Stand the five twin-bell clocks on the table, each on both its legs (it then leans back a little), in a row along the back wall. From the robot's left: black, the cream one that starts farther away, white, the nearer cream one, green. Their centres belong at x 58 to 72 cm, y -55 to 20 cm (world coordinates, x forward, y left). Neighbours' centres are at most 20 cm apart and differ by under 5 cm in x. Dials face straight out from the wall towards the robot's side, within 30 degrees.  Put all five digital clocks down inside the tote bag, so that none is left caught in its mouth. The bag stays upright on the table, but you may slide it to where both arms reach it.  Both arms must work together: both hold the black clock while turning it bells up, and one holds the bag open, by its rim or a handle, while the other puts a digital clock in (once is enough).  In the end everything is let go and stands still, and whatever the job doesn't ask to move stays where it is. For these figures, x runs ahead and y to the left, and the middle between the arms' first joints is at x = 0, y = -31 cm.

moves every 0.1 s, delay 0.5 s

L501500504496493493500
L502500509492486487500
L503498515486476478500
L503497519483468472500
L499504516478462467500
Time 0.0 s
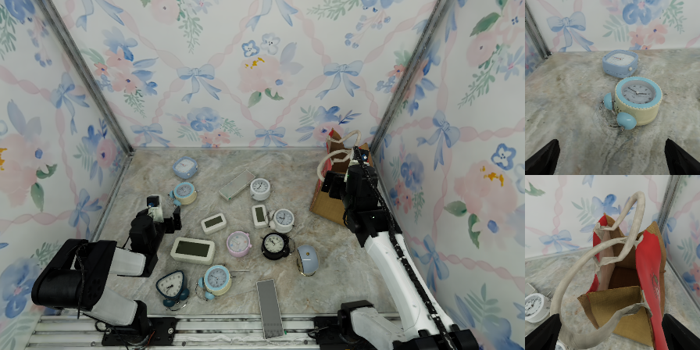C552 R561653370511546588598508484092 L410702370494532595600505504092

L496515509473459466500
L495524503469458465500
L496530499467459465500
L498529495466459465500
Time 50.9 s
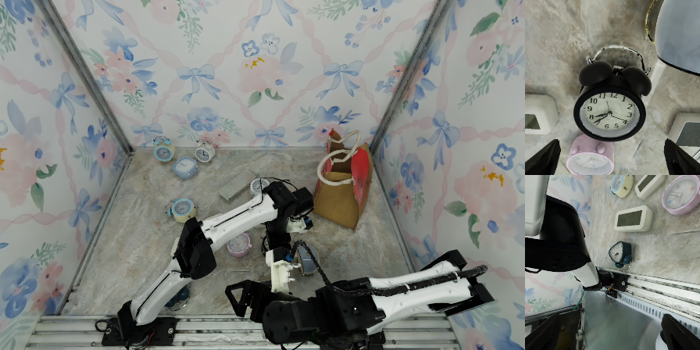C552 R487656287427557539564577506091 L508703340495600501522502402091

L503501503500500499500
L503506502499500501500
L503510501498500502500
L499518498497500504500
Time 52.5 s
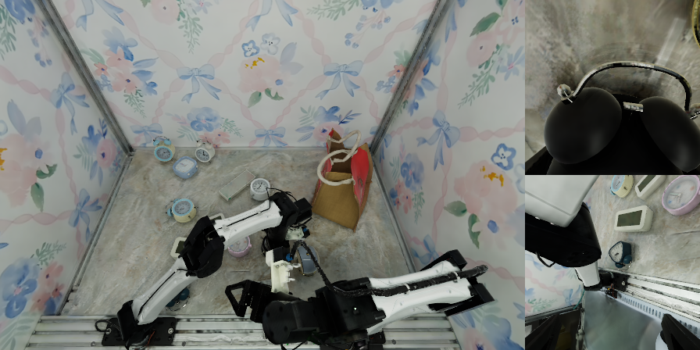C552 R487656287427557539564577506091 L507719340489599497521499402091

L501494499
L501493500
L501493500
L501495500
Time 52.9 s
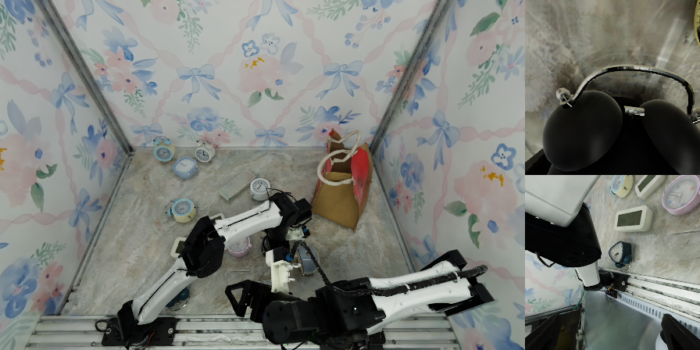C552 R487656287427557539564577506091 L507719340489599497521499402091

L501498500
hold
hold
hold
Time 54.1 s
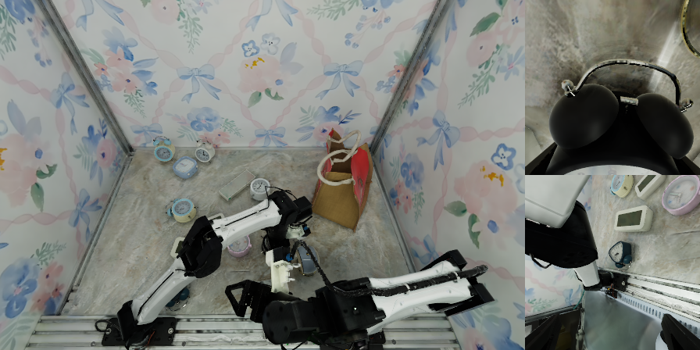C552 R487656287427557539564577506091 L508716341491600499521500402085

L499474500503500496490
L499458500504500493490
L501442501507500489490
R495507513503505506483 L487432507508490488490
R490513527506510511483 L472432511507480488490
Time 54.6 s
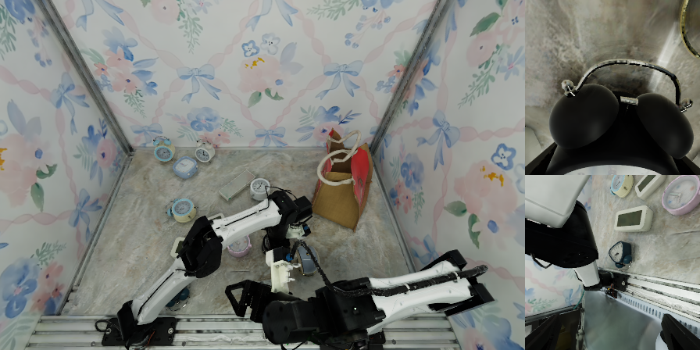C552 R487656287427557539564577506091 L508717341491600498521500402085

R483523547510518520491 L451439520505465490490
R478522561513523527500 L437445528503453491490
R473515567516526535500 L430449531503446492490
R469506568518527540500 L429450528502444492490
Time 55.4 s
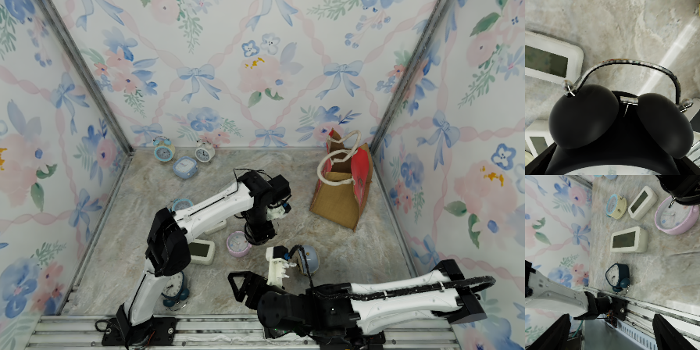C552 R483672303431543558554584502075 L487693347498600502558503419085

R481490576516521537500 L479476502501479496490
R485479566513515531500 L493479500503489495490
R492467540511508525500 L501481498504495495490
R498458511508501519500 L502482498505497495490
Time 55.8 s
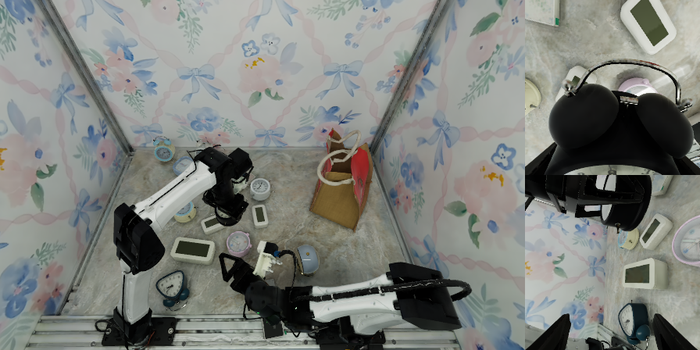C552 R472679318436520574535593505075 L465682355500600502591501459085

R499468497506498513500 L502482499505498496490
R500482496504498507500 L502482499505499496490
R500486496503498504500 L502485499505499496490
R500489496503498503500 L502490500503500498490
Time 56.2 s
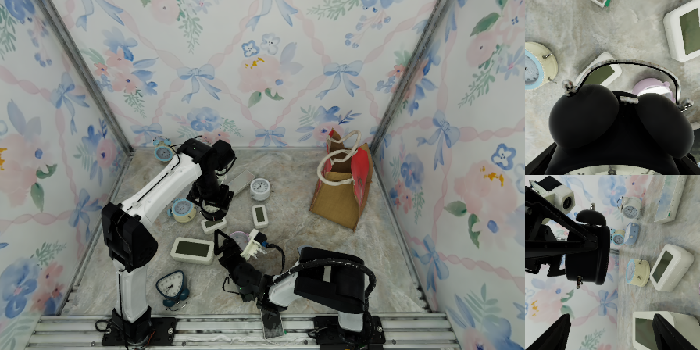C552 R467684340451501587517598508075 L459681356499600499597500475085

R499492496502498502500 L502496501
R500494497 L502502502
R500496497 L501504501
R500499498 L501505501
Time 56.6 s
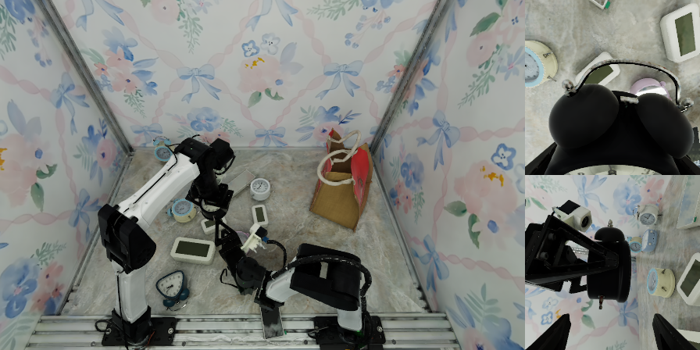C552 R467679340451494587508599512075 L459677356502600502597499477085

R500502499 L501505501
R501504500 L501505501
R501504500 L500505501
R501504500 L500504501
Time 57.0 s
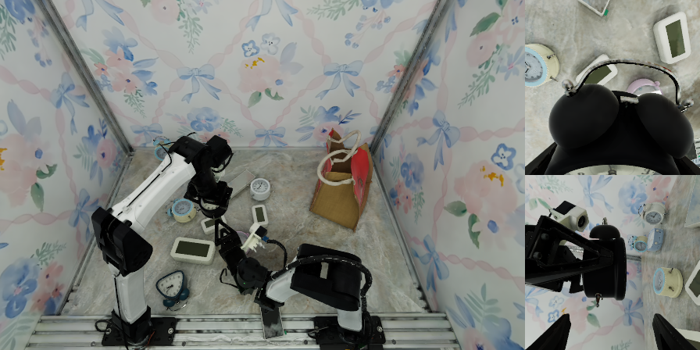C552 R466676340450491586505599514075 L459675356503600504597498477085

R500502500 L500504501
R500502501 L500503501
hold
hold
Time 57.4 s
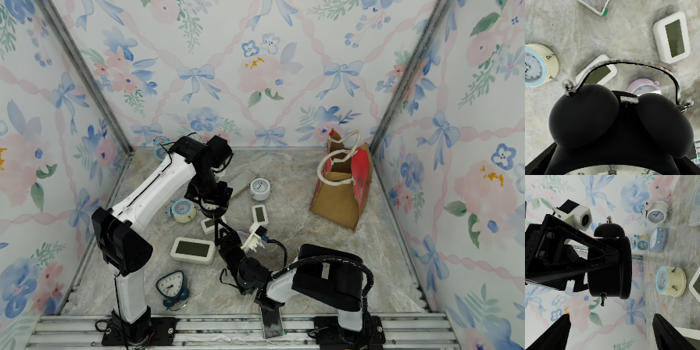C552 R466676339450490586505599514075 L459675356503600504597498477085

hold
hold
hold
hold
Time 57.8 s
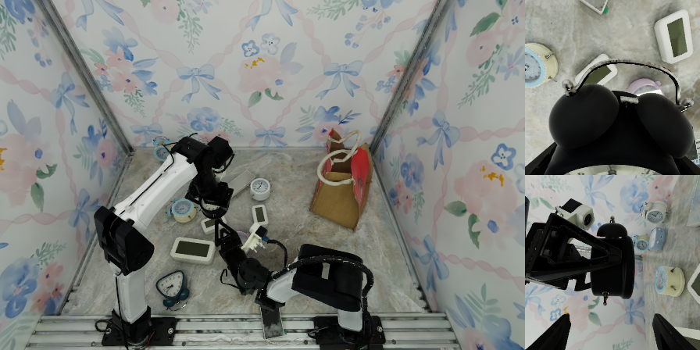C552 R466676339450491586505599514075 L459676356503600503597498477085

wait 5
R494499509
R488498517
R483497522
R482500525
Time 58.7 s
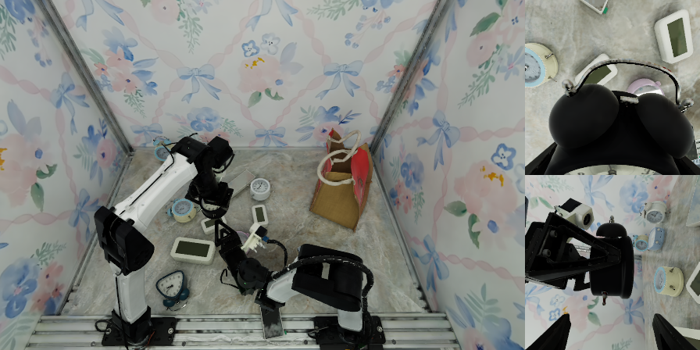C552 R466676339450491586506599514075 L459676356503600503597498477085

R483506523
R483507521
R488506514
R492506508
R495507503
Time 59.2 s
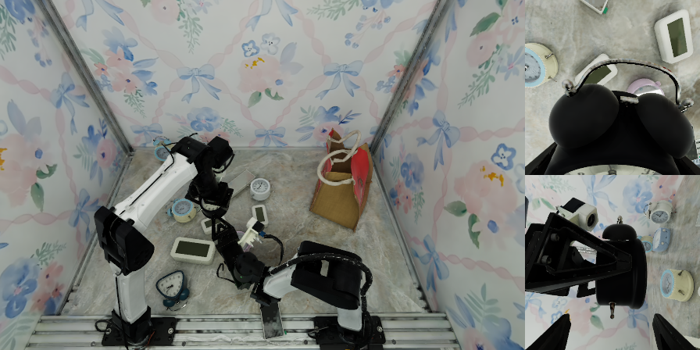C552 R463673344451489586504599515075 L459676356503600503597498477085

R496507503
R496506503499500500467
R497504503499500500467
R499501502500500500482
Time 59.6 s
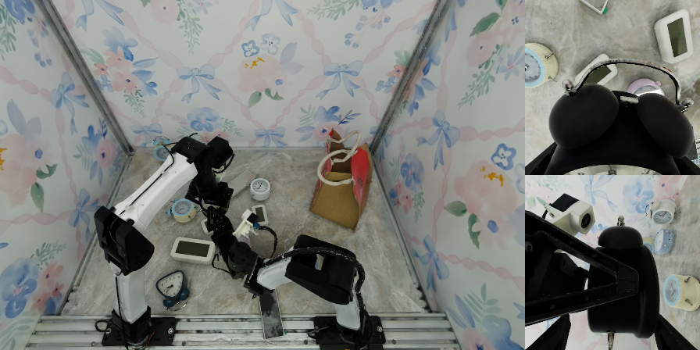C552 R460674349450490586505599514075 L459676356503600503597498477085

R500500501500500500494
R500500501500500500494
R499500501500500500494
R499500501500500500504
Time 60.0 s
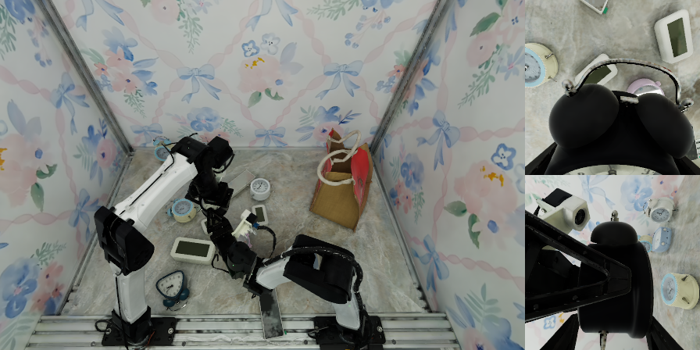C552 R459675349449491586506599513048 L459676356503600503597498477085

hold
hold
hold
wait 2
R498499503503500498500 L499498502503500498490
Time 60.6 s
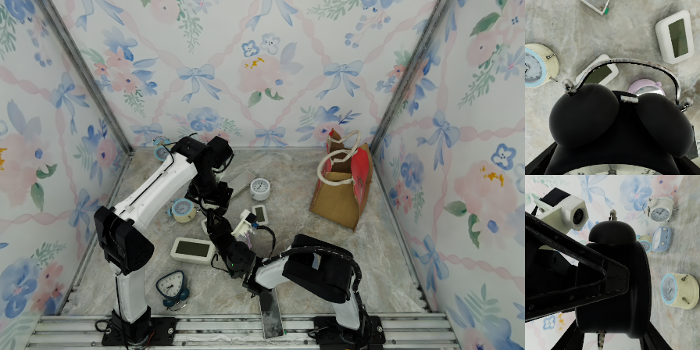C552 R459675349449491586506599513048 L459676356502600503597498477085

R496498506505500497500 L497496505505500496490
R494496509509500495500 L493494508509500495490
R492492511513500493500 L491490509512499493490
R490489513516500491500 L490485512515499491490
R490487515518500490500 L490483514517499490490
R490486518520501489500 L491482517519500489490
R491487520521501488500 L491482517519500488490
R491486522523501487500 L490482519520501487490
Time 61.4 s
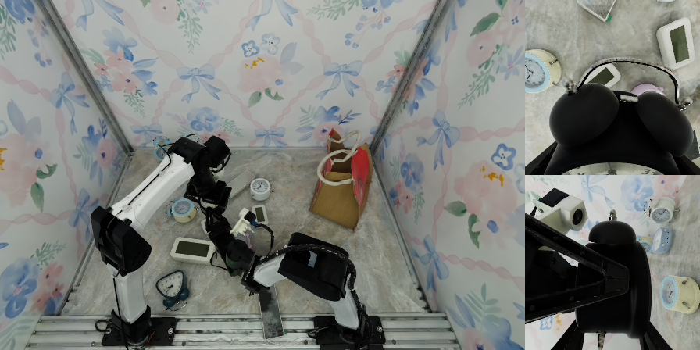C552 R457676352449489585508598518048 L457677359505599509597497477085

R491486523524502486500 L491482520521501487490
R490485524525502486500 L491481520522502486490
R490484525526502485500 L491480521523502486490
R490484526526502485500 L491479521524502486490
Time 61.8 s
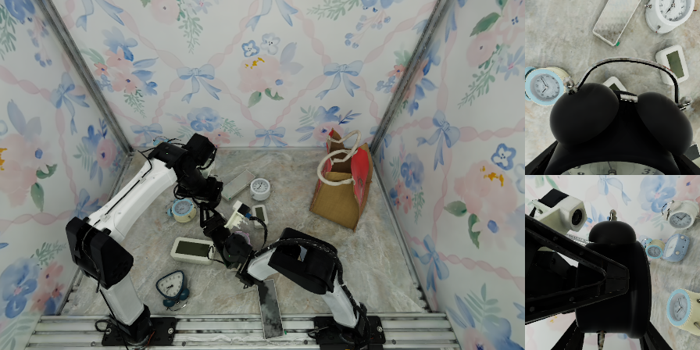C552 R452673357445479581515593534048 L452673364513596526597493479085

R491483526527502485500 L492479522524502485490
R491483527527502485500 L492480522525502486490
R491483527527502485500 L492480522525502486490
R491482527527502486500 L493480521524502486490
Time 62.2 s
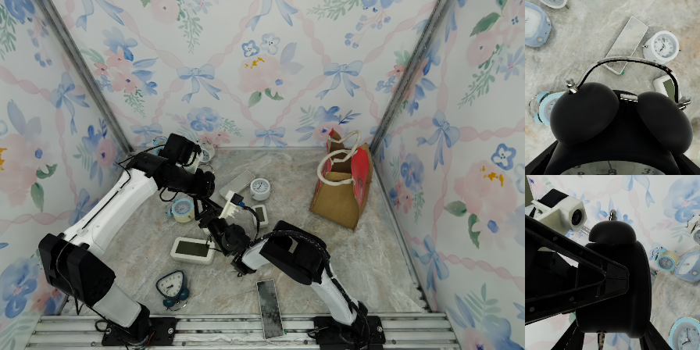C552 R446671364440469574524581554048 L446669371522586547597486479085

R491481527526502487500 L493479520524502487490
R492481525525502487500 L493480519523502488490
R492482524525502487500 L494481517522502488490
R492482522523502488500 L494482516521502489490
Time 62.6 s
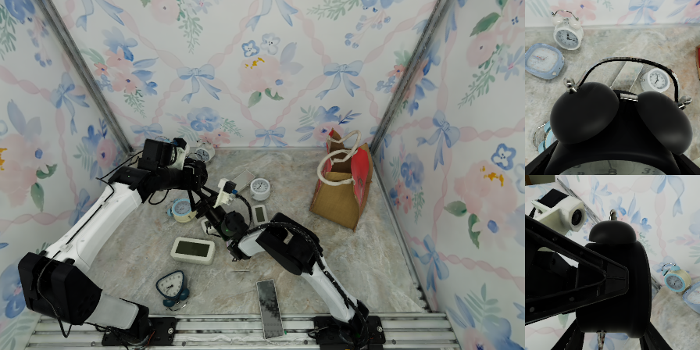C552 R441667372433460563531562572048 L440664378530568566595480478085

R492483521522502489500 L494483515520502490490
R493484518520502490500 L495485512518502491490
R493486516519502491500 L496487511517502491490
R495489514516502492500 L498490509515502492490
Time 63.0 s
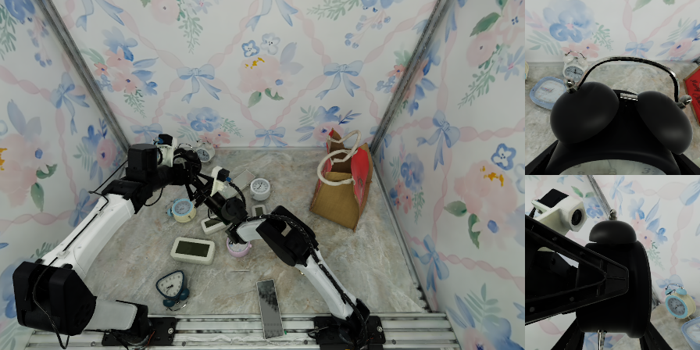C552 R437664381427455551535540585048 L436659386535548581593474475085

R496492513514502493500 L499494508512503493490
R498495509510503495500 L502498505508503495490
R499496505507503497500 L503499502505503497490
R500498502504503498500 L504501499503504498490
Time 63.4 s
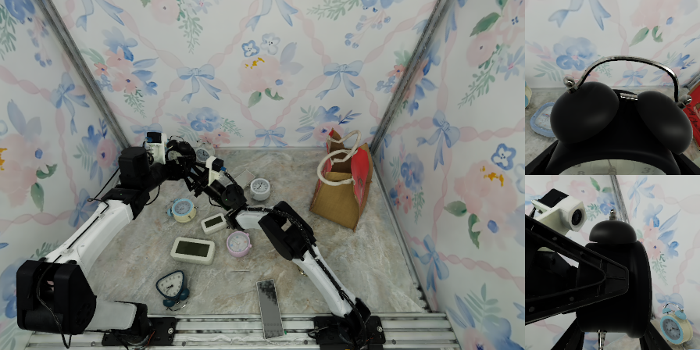C552 R434659387422452541535521591048 L432654391536529589592472472085

R500498501504503499500 L504502498502504499490
R500499501503503499522 L505503498502503499490
R500499501503503500522 L505503498502503499490
R500500501502502500515 L503501499502502499490
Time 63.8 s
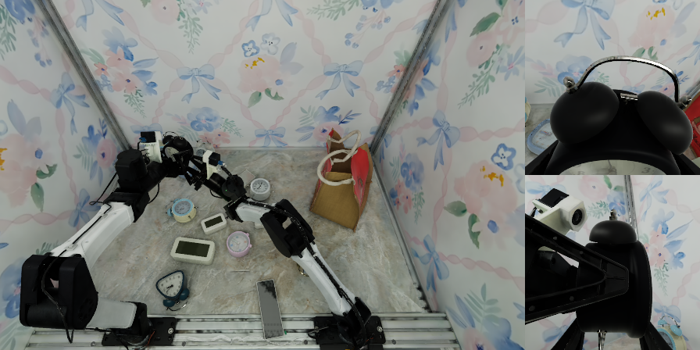C552 R433658390419453535535510593048 L430652393536519591591470470085

R500501500 L501492502505501499490
R500502500 L500487502506500500490
R500502500 L499488502505499500490
L498492501503499500490
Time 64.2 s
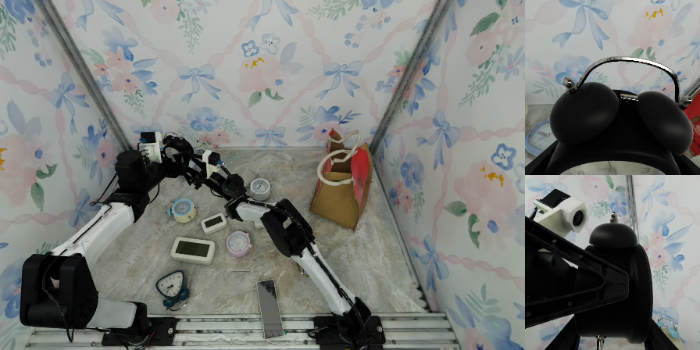C552 R433657390419452535536507593069 L431655392538521590590469469085

L498495501
R516511492 L498497501
R532521484 L498498501
R541524479 L498498500
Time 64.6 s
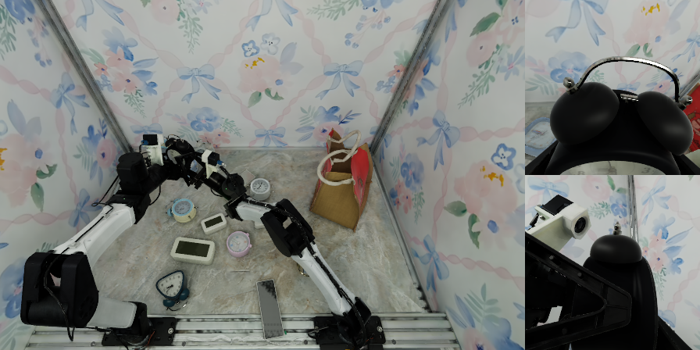C552 R433657390419452535537506593069 L432654393540519590589469467085

R546501478503499504500 L498498500
R535466480509499509500
R521447482511498511500
R510445484511497510500
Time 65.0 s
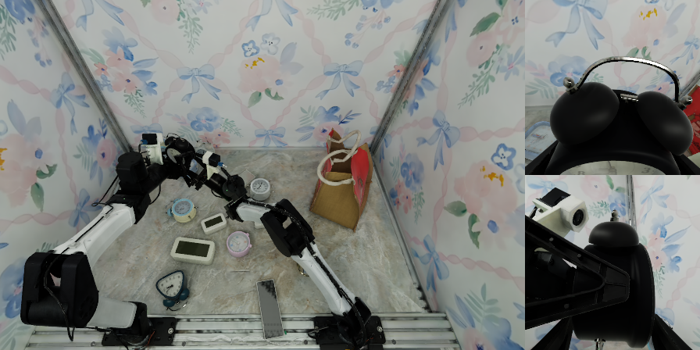C552 R435666389418457538538508592069 L432653393540517590589469466085

R507456487508497507500
R505465489506497505500
R503470490505497504500
R503473491504497503500
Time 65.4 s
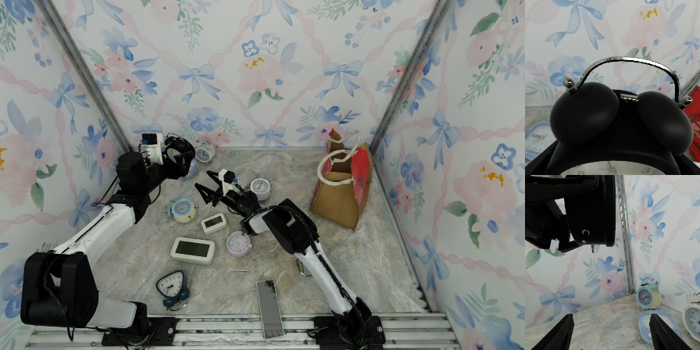C552 R446677387418460542541511590069 L432653393540517590589469466085

R502481494503498502500
R501493497
R499504499
R498509501
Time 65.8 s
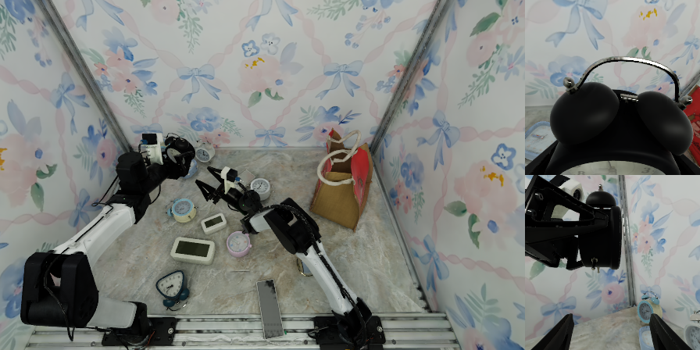C552 R447671386420455539540509591069 L432653393540517590589469466085

R499508502
R499506502
R499506502
R498506502
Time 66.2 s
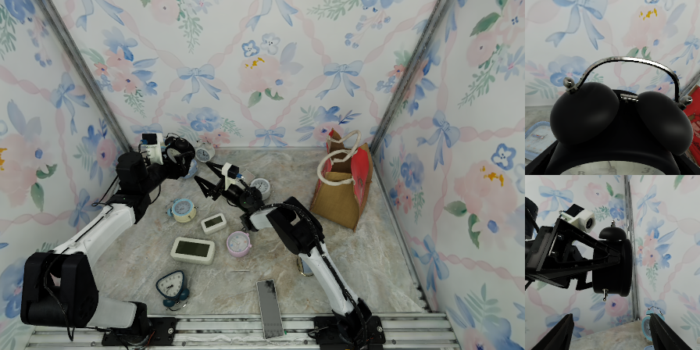C552 R447664384420451536538506592069 L432653393540517590589469466085

R499506502 L500498500
R499506502 L500498500
R499505502 L500498500
R499505502 L500497500
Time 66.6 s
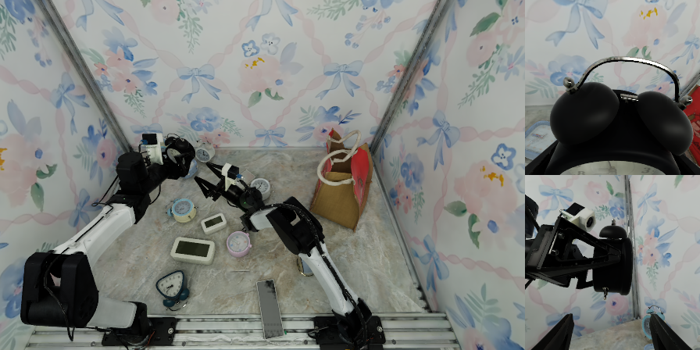C552 R447664384420451536538506592069 L432654393540518590589469466085

R499505501 L500498500
R499504501
R500503501
R500503501
R500503501
R500503501
R516502497502506493479 L486507509500497501490
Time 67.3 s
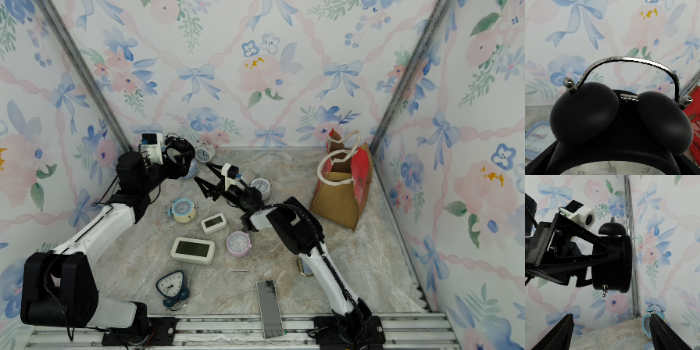C552 R447665384420452536538507592069 L432653393540518590589469466085

R531502493504511486479 L472515518499494502490
R556495486509519476488 L452526532499490503490
R574469484518525472500 L439537543498488504490
R584455482524528469500 L433545547497487505490
R585459482525529466500 L434544546498488505490
R582477483522530463500 L435539545500488505490
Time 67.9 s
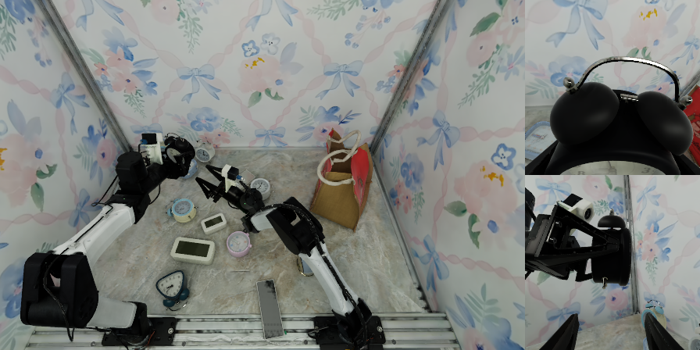C552 R450673382417462540540508591049 L429653393538518591590470468085

R582493485518531459500 L435535545501488506490
R583499486516532458500 L434536545501487506490
R585500486515533457500 L433538544500487506490
R587500485515533456500 L432542543499487505490
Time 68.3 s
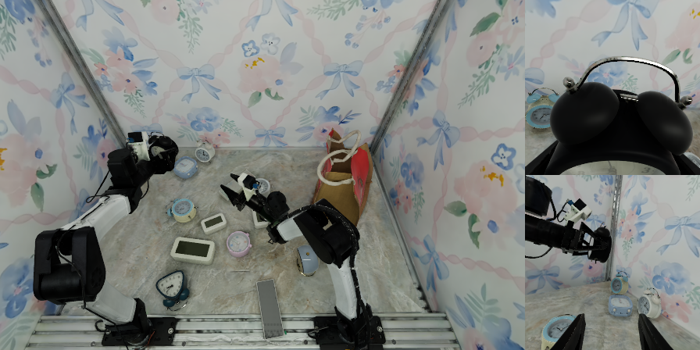C552 R475666376420480556560480578049 L408665407523523595595471484084

R588502484514533455500 L431544543498486505490
R590504484512533455500 L440547539498488505490
R590505483511533455500 L449550535497489504490
R585505483510532457500 L467553528497493502490
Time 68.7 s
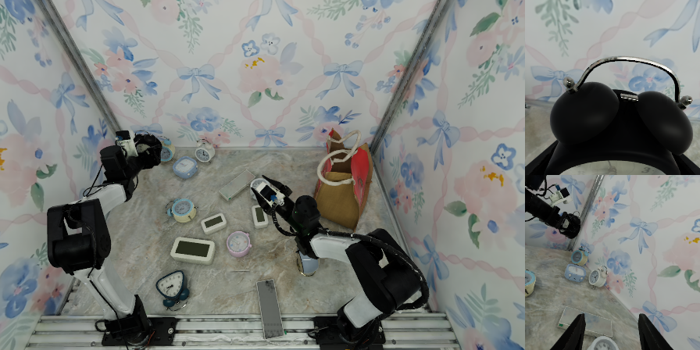C552 R501662369436496577565444551049 L386675421508524597597476498084

R580504482509530459500 L480554524497496501490
R564501485507524466500 L490555518497498501490
R551498488506519473500 L494553515
R528496492505511482500 L497548509
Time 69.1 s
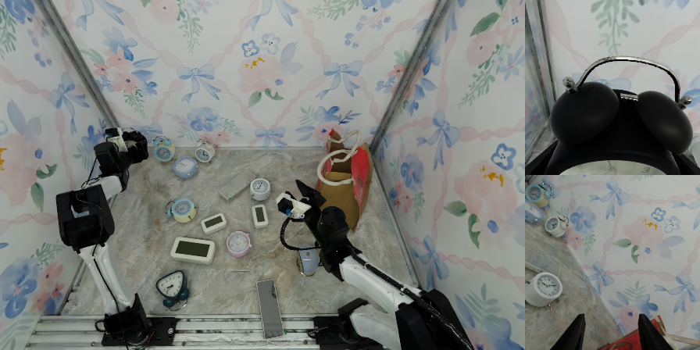C552 R528660364465503593548415521049 L366685434494524597597480511084

R514496495503505489500 L499543505
R505494497503502494500 L500536502
R503491497504501497500 L500530502
R502490497504501499500 L500529501
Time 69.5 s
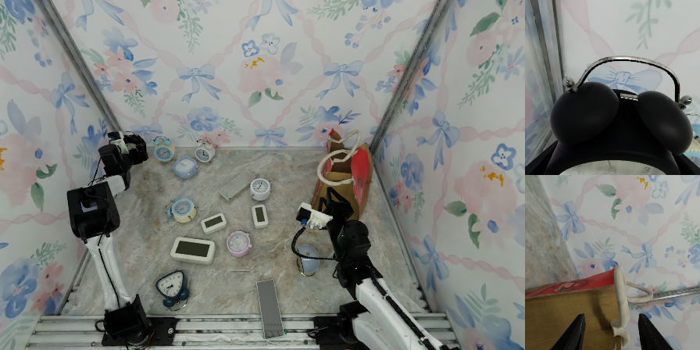C552 R550662360492503600519402504049 L361698441491526596597481514084

R502490497504501500500 L500529501
R502491498504501500500 L500527500
R502494499503501500500 L500524500
R501496500 L500520499
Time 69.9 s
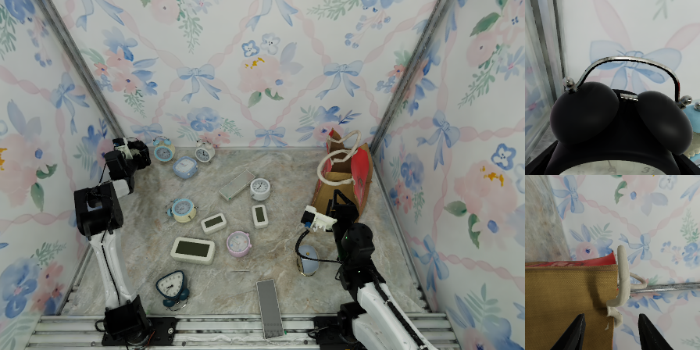C552 R553664359496504600510401504049 L360706442490527596597481515084

R501496500 L500518499
R500496500 L500518499
R500497500 L501519499
L501519499
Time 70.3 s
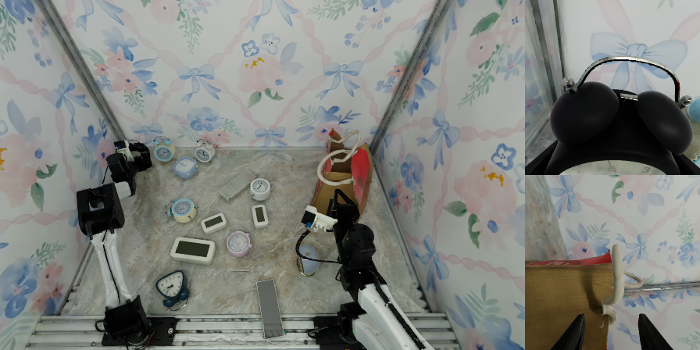C552 R554662359497502600510400502049 L360709442490526596597481515084

L501514499
L501508499
L500507499
L500507499
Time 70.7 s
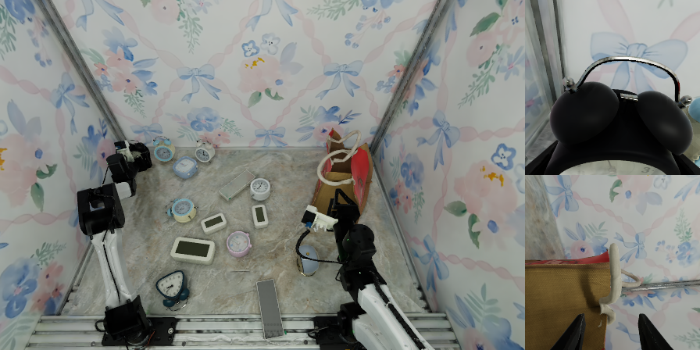C552 R554661359497500600510400501049 L360710442490525596597482515084

L500507498
L501507498
L501507498
L501507498
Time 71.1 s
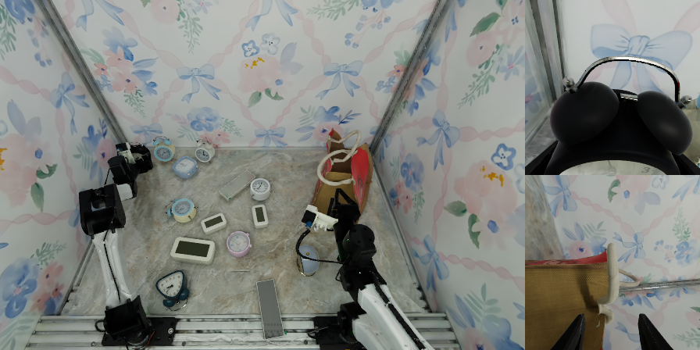C552 R554661359497500600510400500049 L360711442490525596597482515084

L500507498
L501507498
L501507498
L501506499
L500506498
L500506498
L501506498
L501506499
L501506499
L500506498
R500500514 L500503498
R500500528 L500500499
R499497536
R498488537503498501500
R497474523509497502500 L501500499498500499514
R498467512511497502500 L501500499498500499508
R497472505509498502500 L501500499498500499507
R497479503507498501500 L500493500
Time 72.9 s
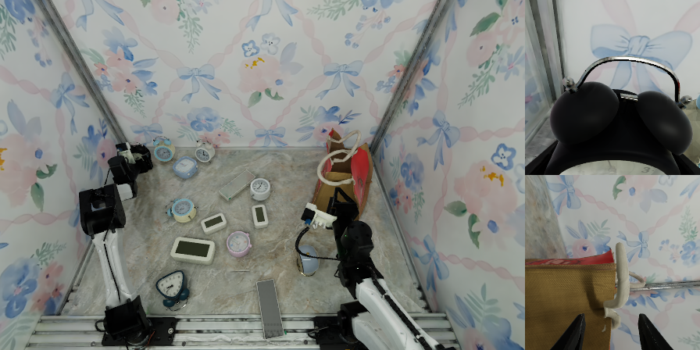C552 R554668365499508600508401508049 L360711443490524596597483514084

R498481503506498501500 L499487502504500501500
R498482503505498501500 L499485503505500501500
R498485503504499501460 L499485503505500501500
R499491501503499501460 L499485503505500501500
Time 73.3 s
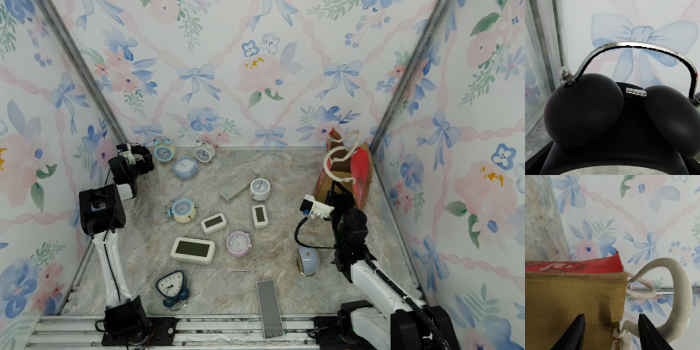C552 R554666370498505600509401505049 L360715442491530595597481515091

R499497500501500501478 L499486503504500501500
L500488502503500501500
R500503500 L500490502
R500503500 L499492501
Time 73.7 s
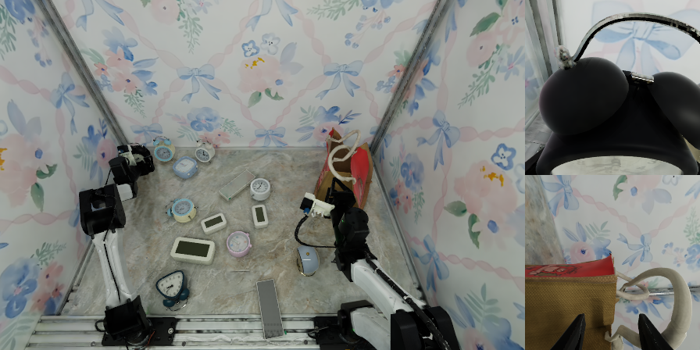C552 R554662371497501600510400501029 L361715441491530595597481516091

R500503500 L499493501
R500503500 L500493501
R501503500 L500488494
R501503500 L498482486
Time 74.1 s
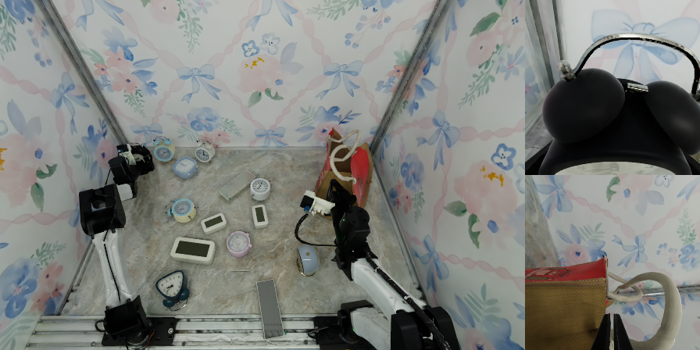C552 R554660371497499600510401500005 L360714442490528595597482515091

R501503500 L498477479
R500503500 L497474478
R485500493500500502500 L496473474
R469497486501501505500 L498474470
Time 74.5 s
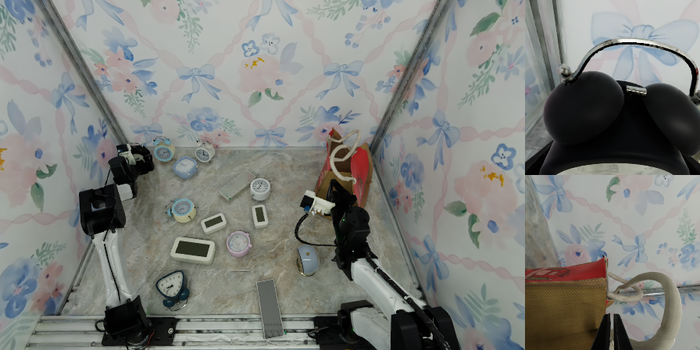C552 R554660371497499600511401500005 L360713442490528596597482515091

R466490481505501516500 L507474465499502501487
R477485479507504526500 L516471464499504502487
R496482481509506539500 L539479469494510504492
R502477482512506547500 L558489474490515507500
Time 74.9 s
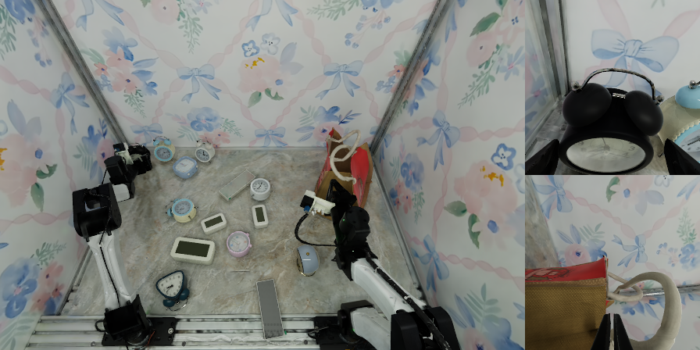C552 R553660371497499600511401500005 L361705435490527596597482516091

R507476481514504553500 L577507480484520509500
R510475481516503556500 L593523482478524510500
R516479481516503557500 L596533482475525510500
R518482481516502558500 L592537478473524511500
